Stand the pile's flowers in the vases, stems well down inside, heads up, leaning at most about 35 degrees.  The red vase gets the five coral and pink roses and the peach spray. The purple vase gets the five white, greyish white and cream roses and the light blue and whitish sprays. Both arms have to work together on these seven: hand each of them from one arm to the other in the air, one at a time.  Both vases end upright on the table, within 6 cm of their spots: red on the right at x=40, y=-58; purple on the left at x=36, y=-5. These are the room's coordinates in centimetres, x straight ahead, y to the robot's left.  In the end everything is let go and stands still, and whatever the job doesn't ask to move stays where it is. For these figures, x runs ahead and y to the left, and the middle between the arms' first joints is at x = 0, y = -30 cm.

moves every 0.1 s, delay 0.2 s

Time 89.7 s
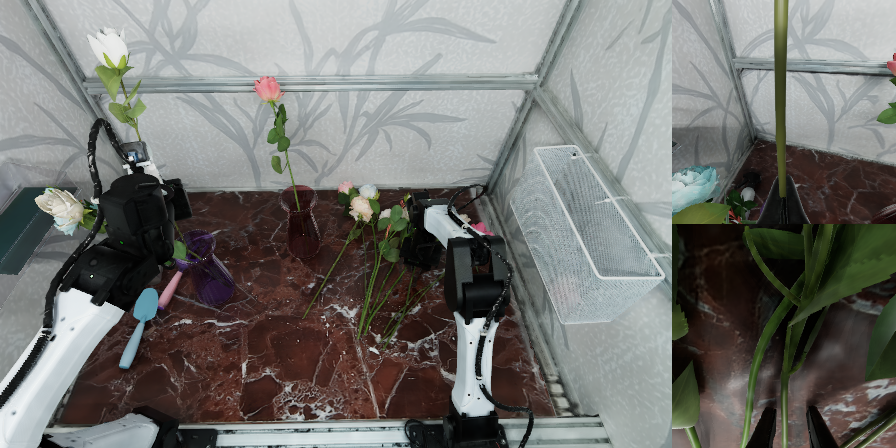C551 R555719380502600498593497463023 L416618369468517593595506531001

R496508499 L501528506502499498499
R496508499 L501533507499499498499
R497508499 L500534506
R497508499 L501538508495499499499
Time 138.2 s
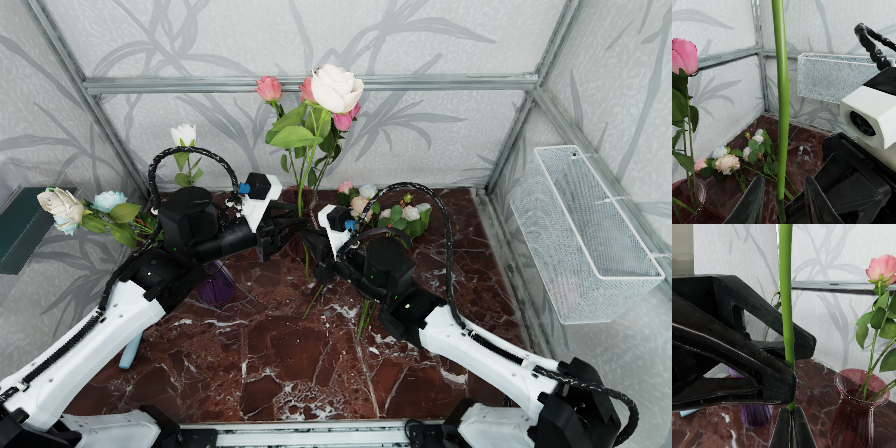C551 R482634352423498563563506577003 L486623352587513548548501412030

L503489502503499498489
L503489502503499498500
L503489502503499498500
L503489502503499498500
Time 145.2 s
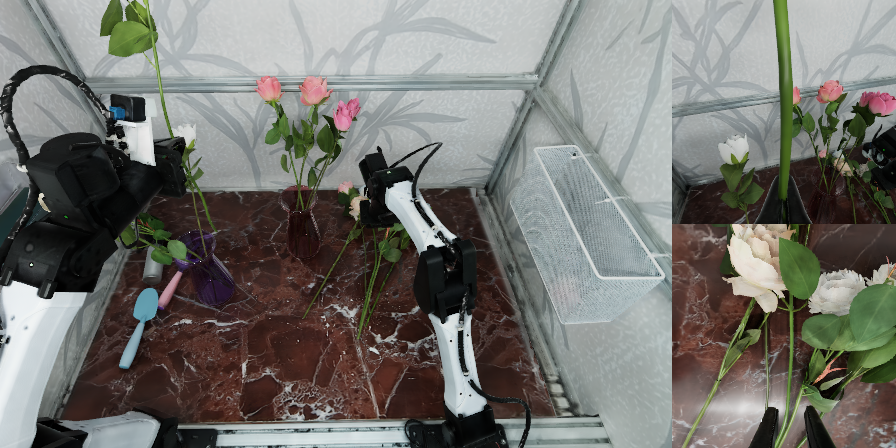C551 R528696403501595530600498504020 L436592366521512597598504478003

R500536513504502502500 L474507504498477499498
R499533516505501502500 L470509504498474499498
R498529519506501502500 L467511506497472499498
R498528518505501502500 L467512505497472499498
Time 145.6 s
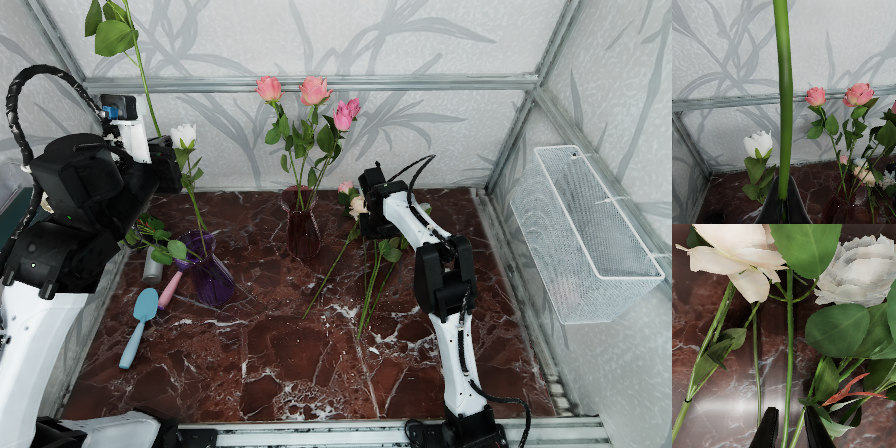C551 R528707402502596528600498503020 L429592367504512599600503495003

R499528515503501501500 L469512504497473499498
R499526514 L475522501498478499498
R500525513 L479530498498482500498
R500520512 L487542497499488500498
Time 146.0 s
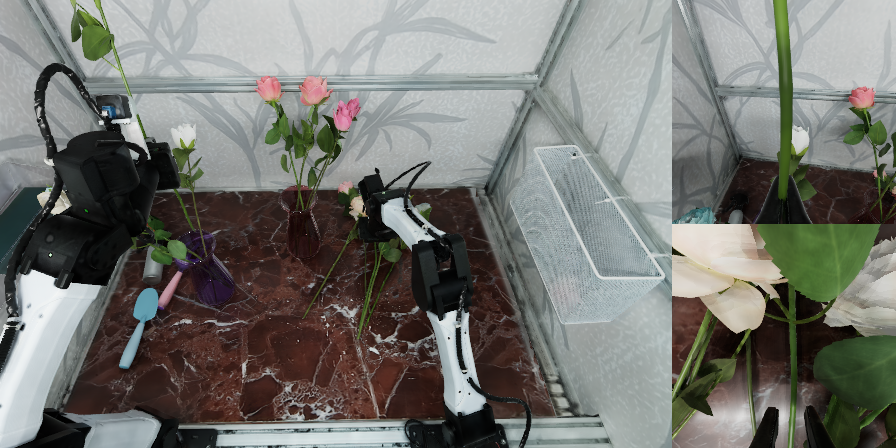C551 R528716406501595531600498502020 L419596370476514596597503523003

R500516511 L493543496500493499498
R500512509 L498540496503497499498
R500512506 L500535496504498498498
R501512505 L501520497505499498498
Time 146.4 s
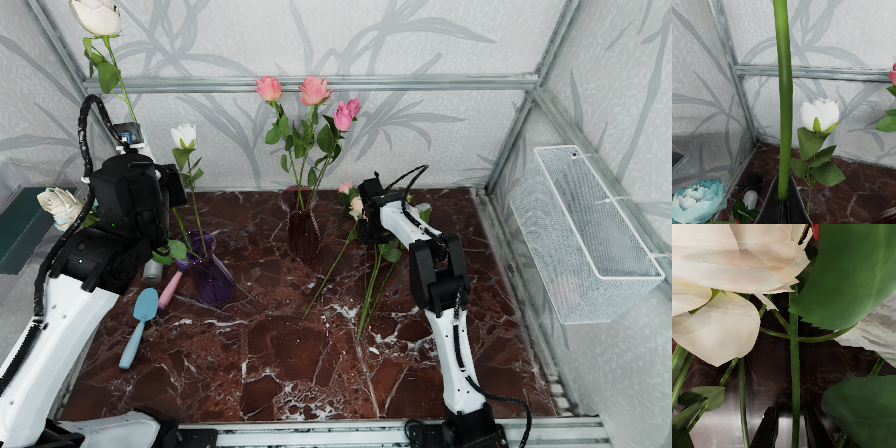C551 R528719408501595532600499502020 L416613370467519593594507532003

R501512504 L502520499504499499498
R501512503 L504525501503500501498
R501512503 L503525499
R501512502 L505529502499500503498
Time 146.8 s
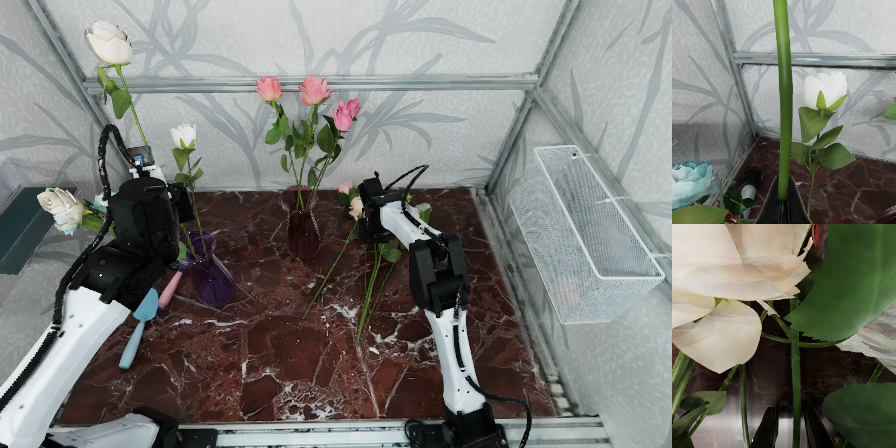C551 R528719409500594533600499501020 L416621370467518593594507533003

R501512500 L506530503499500504498
R501512499 L505528502498500505498
R501512498498500500480 L506535503496500507498
R502512497497500500480 L507535504495500507498
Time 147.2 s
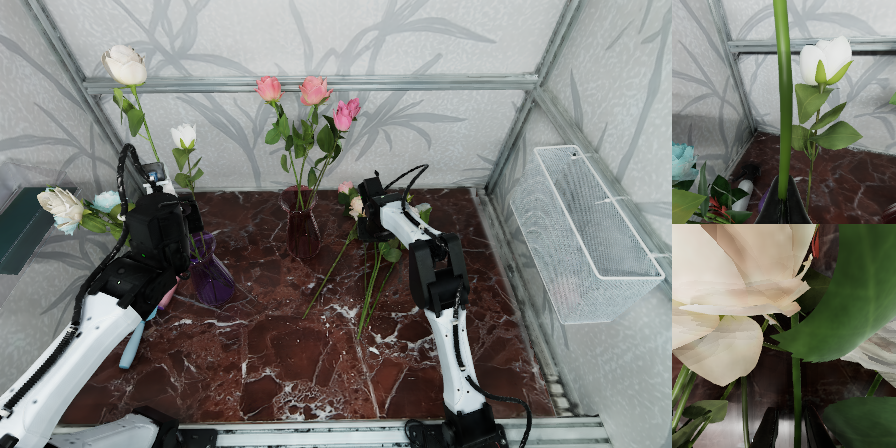C551 R527719410500594535600500501020 L417632372466519592594509532003

R502512495496500499493 L506531503495500507498
R503512494496500499500 L506532503494500507498
R503512493496500499500 L505529502495500507498
R503512493496500499500 L505529501495500507498
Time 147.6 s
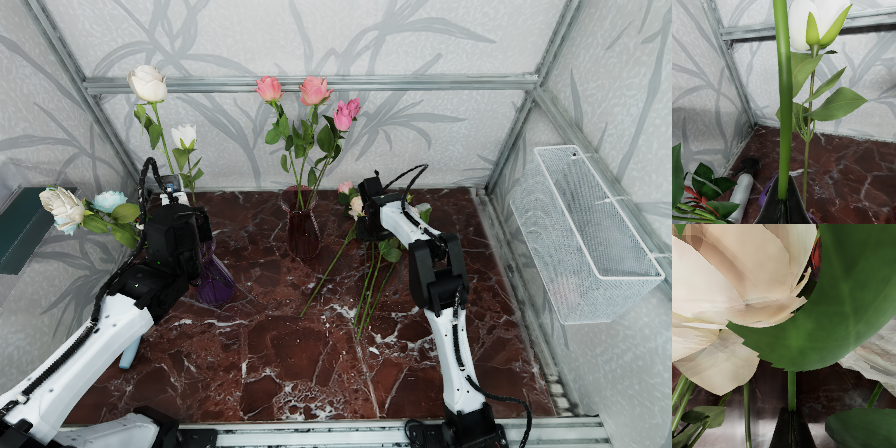C551 R527719411499593536600500501002 L418640373466521592594514532003

R503511493496500499498 L505525501495500506498
R503511493496500499498 L505521500496500506498
R503511493496500499498 L504518499497500505498
R503511493496500499498 L503518499497500505498
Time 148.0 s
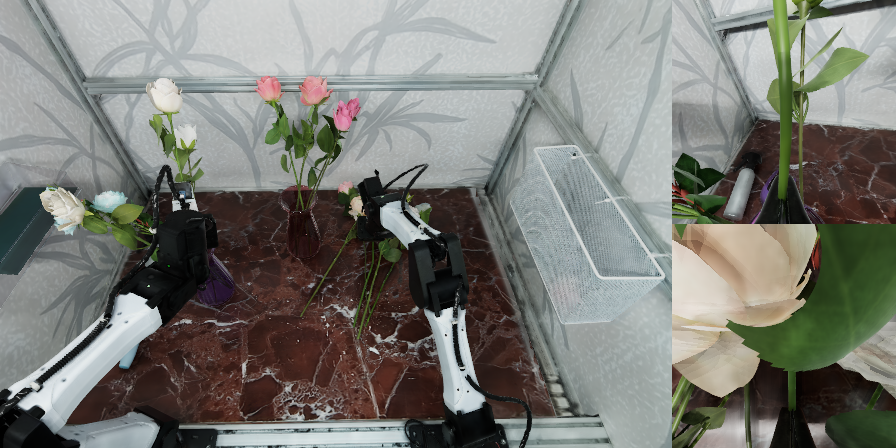C551 R527719411499593536600500501002 L419646374465523591593519531003

R503511493496500499498 L503519499496500505498
R503511493496500499498 L503518499496500504498
R503511493496500499498 L504518498497500504498
R503511493496500499498 L504518498497500504498
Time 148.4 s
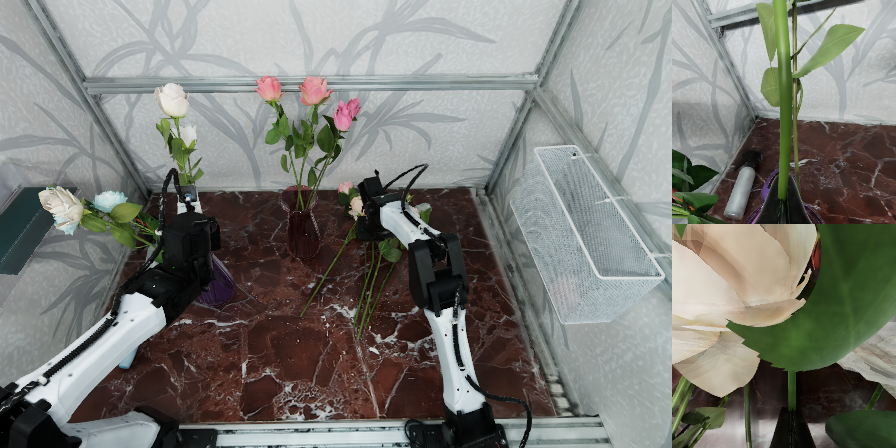C551 R527719411499593536600500501002 L420648375465523591593521531003

R503512493496500499498 L503515498497500504498
R503511493496500499498 L502512498497500504498
R503512493496500499498 L501509497498500503498
R503512493496500499498 L501508497498500503498
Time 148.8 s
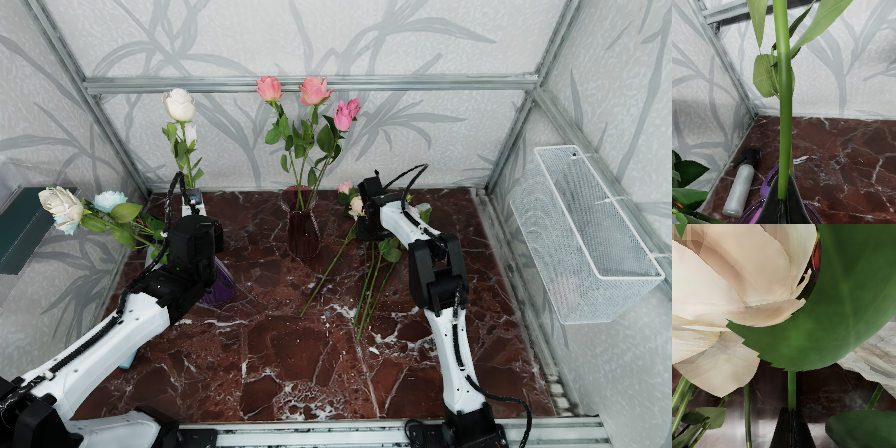C551 R527719411499593536600500501002 L421651375465524590593523530003

R503512493496500499498 L501509497498500503498
R503512493496500499498 L501509497498500503498
R503512493496500499498 L501508497498500502498
R503512493496500499498 L501504498
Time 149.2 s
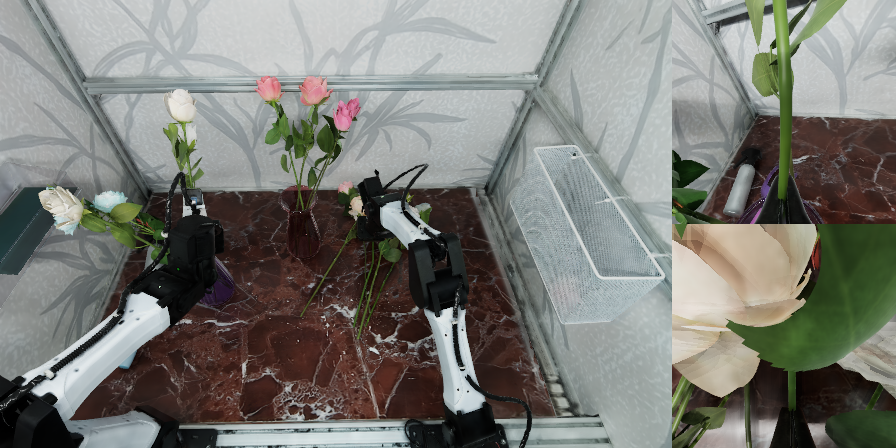C551 R527719411499593536600500501002 L421652375464525590592524530003

R503512493496500499498
R503512493496500499498
R503511493496500499498
R503512493496500499498
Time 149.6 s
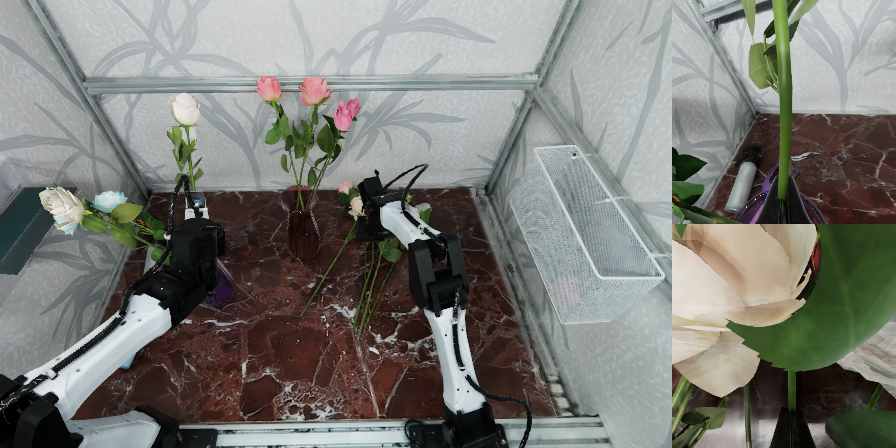C551 R527719411499593536600500501002 L421653374464525590592525530003

R503511493496500499498
R505503491498500498498 L502511501498500502498
R506494489500501498498 L503521503496500504498
R512482484503503497498 L504523503496500504498
R517469478505505496498 L503518504497500504498
R516467480505505496498 L502507503
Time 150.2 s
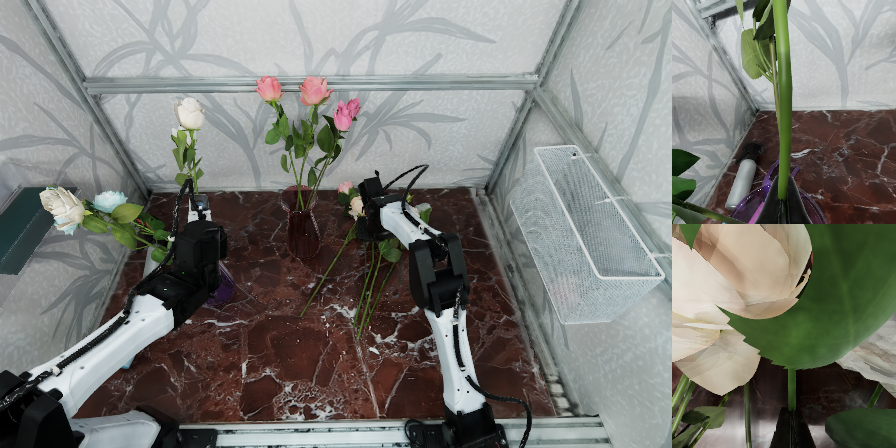C551 R527719411499593537600501501002 L422657374463527589591528529003

R516455482508506496498 L501499502501499501529
R515443485512507498498 L500497502502499500529
R514437487514507499498 L500497502501500500520
R510427489518506499498 L500498502
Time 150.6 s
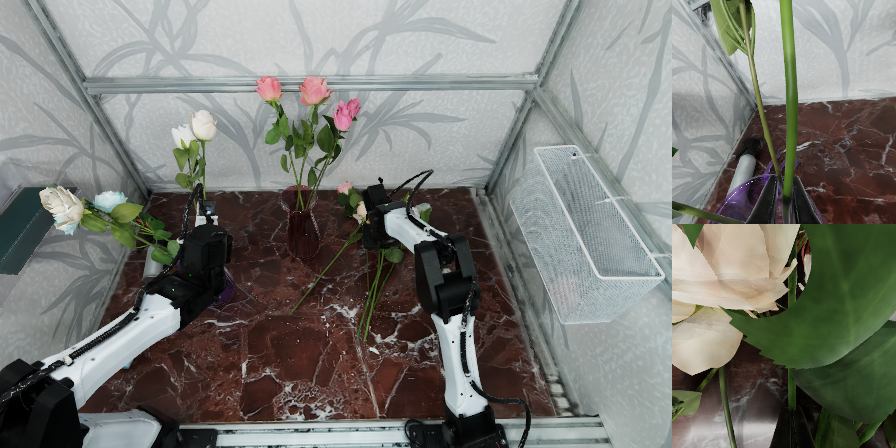C551 R532718403506593536600495497002 L422661375463528588591532528020

R506423490521504499498 L500499502
R504426487520503499498
R501427484521502499498 L502499496
R496428482521501499498 L504498490
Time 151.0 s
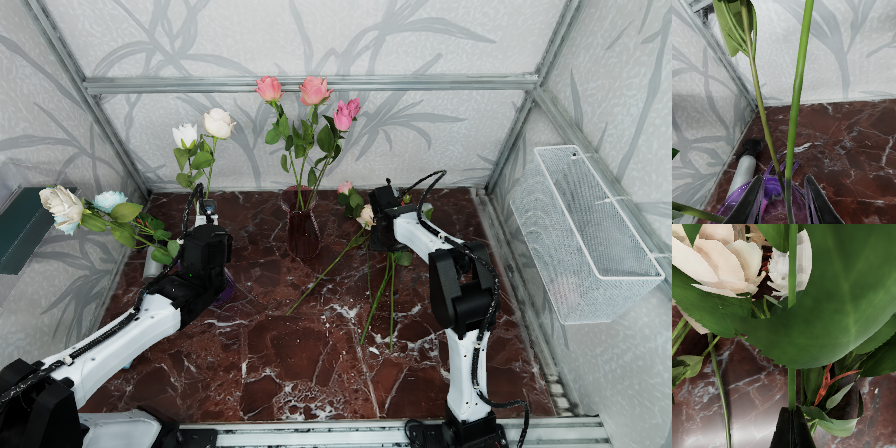C551 R538708396511590541599492491002 L422661375463527589590532528030

R493430478521499499498 L506498484
R493440487518499500498 L504498485
R494440487518499500498 L503497477
R494440485519499500498 L505498471
